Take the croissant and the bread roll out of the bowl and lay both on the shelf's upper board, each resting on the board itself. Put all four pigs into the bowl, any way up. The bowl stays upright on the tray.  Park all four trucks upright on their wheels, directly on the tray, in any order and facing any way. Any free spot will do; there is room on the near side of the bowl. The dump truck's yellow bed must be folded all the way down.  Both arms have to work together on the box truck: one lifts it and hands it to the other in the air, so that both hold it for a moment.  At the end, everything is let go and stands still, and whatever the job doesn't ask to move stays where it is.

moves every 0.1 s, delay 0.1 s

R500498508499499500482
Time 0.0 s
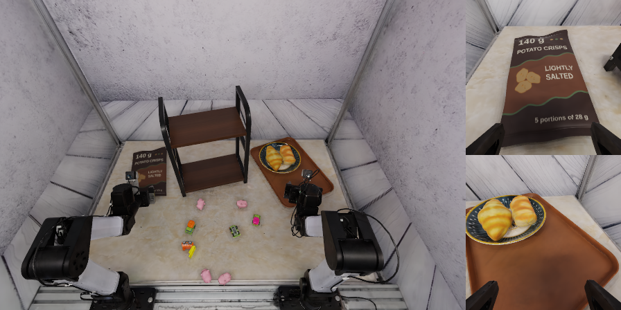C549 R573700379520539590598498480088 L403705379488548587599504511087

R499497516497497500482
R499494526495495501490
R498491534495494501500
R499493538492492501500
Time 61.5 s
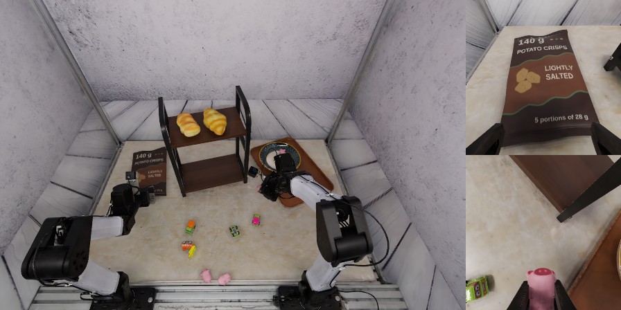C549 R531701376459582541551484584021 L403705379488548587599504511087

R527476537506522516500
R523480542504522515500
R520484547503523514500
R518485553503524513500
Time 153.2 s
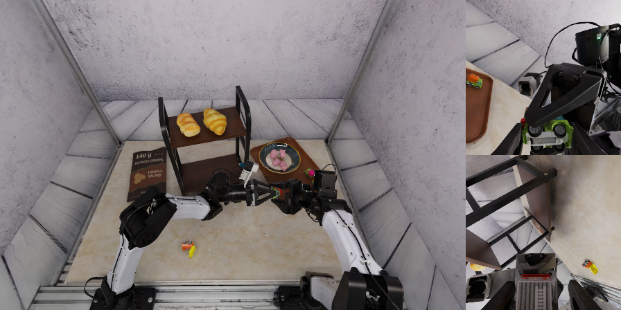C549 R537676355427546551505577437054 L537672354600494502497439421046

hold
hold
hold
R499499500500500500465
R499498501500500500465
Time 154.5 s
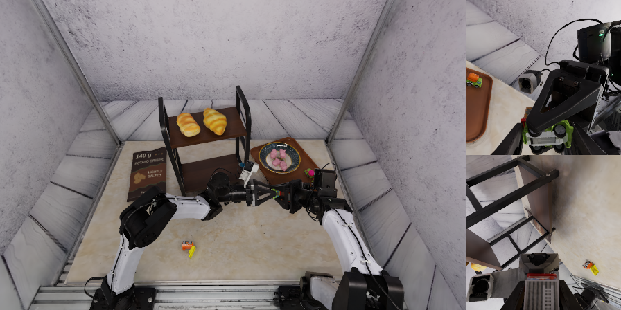C549 R537675355428547551505577437030 L537672354600494501497438421046

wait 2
L499500500500500500525
L499500500500500500525
L484501499500500501518
L469502499
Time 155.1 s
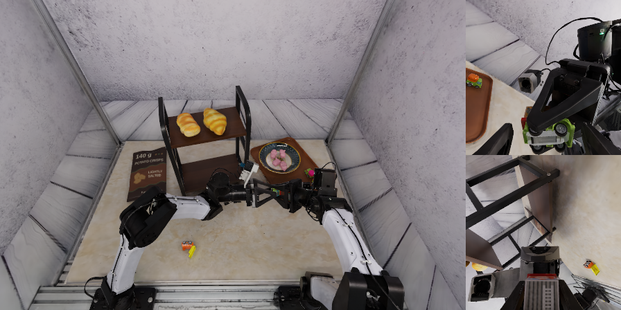C549 R537674355428546551505577437030 L537673353600494501498438421069

R500502499 L460501499497498504500
R500502499 L458486499497497504500
R505499496 L461477494496496507500
R509497493 L462481490493495511500
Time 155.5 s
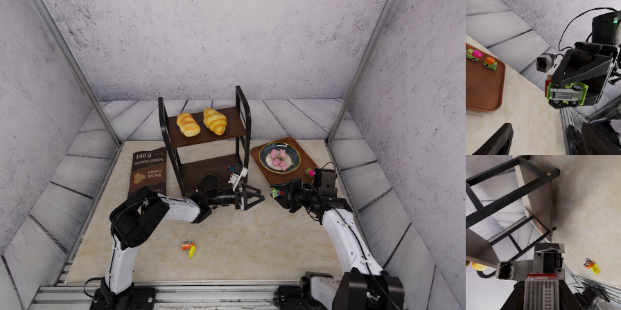C549 R537674355427546551505577436030 L525677354600502506506434425069

R514494491502498496490 L461494488489494516500
R518491492506498493490 L460507489485492520500
R524490494510495488490 L460516488483490523500
R528493495512494485490 L460520488483489524500
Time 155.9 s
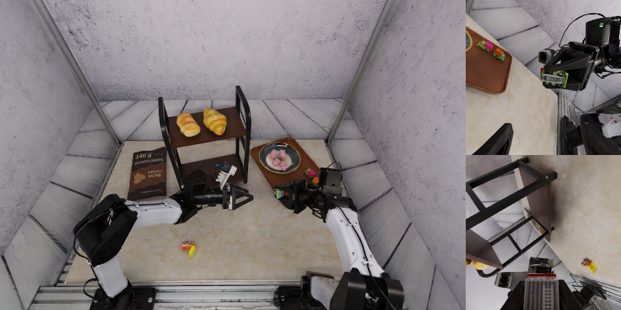C549 R541673354429548551507577437030 L515673350598515510517430431069

R533498501513492481490 L459522487483488525500
R534504505513490479490 L458523487483487525500
R533510510513488477490 L457524485483487526500
R533512512513488476490 L457524484483486526500
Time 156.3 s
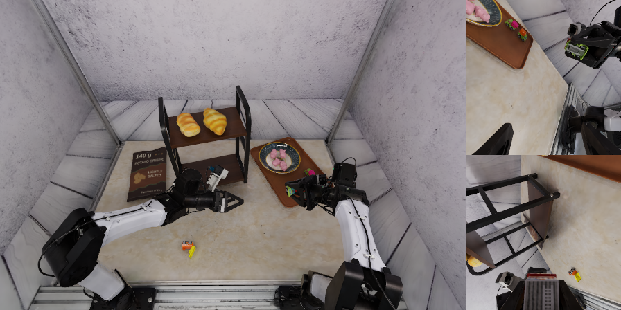C549 R551670356434552553523582448030 L505676346591537516539428443069

R530514515514488474490 L457523483483486526500
R530515517514488474490 L457519483484487526500
R527517520514488474490 L459514484486487525500
R527517523514488474490 L459510483486487525500
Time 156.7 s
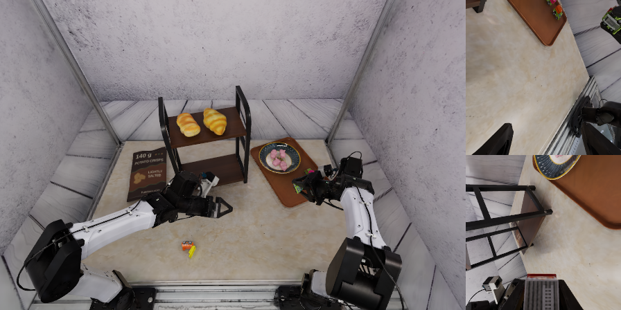C549 R559673362439559553545581462029 L493683342577561519563433460069

R526518525514488474490 L458511482486487525500
R526517527515488473490 L459512479486487525500
R526517529516488473490 L459514478486488525500
R525517529516487473490 L458514477486488525500
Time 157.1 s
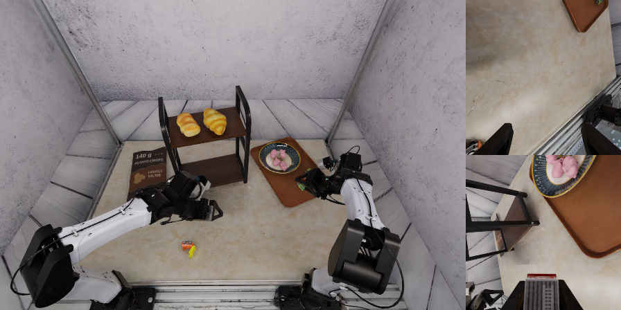C549 R565679368445565553565573477029 L483688338559579518580446474069

R523518530515487473490 L458515478486488525500
R522518531515487473490 L459517478486488525500
R521520530515486473490 L459522477485489526500
R520521530515486473490 L459526477484489527500
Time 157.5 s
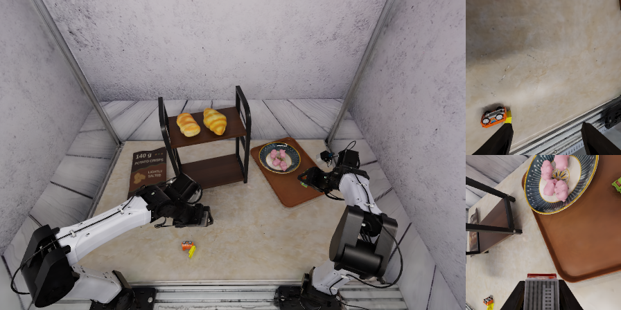C549 R570685376453570554581559494029 L473692333539591512592463487069

R520522530514486473490 L461529477484490527500
R520523531514486473490 L464530478484491527500
R519524531514486473490 L471529481486492523500
R519526530514486473490 L477528485488493520500
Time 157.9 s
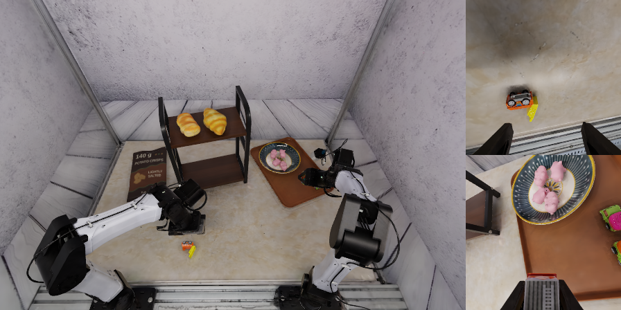C549 R574694384461573556592538514029 L464704328513599498599487498069

R518528528513486473490 L484517489493495514500
R517529525513486474490 L487507491496496510500
R513521518510490480490 L489500492497497507500
R510520512508492483490 L489498493498497506500
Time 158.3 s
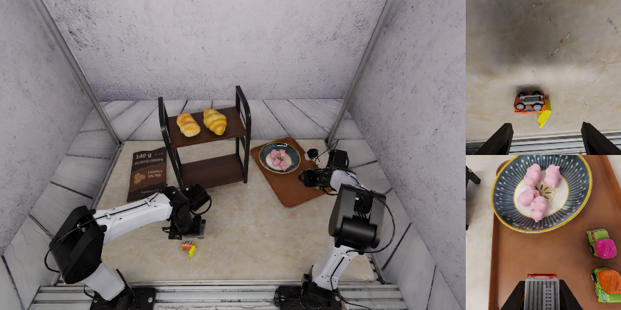C549 R577702392469574559594516529029 L462709327506600495600494500069

R508522507506493485490 L489498492497497506500
R505522503504494488490 L490498492497497506500
R504525500501496492490 L491498493498498505500
R504523499501498494490 L494498495498498503500
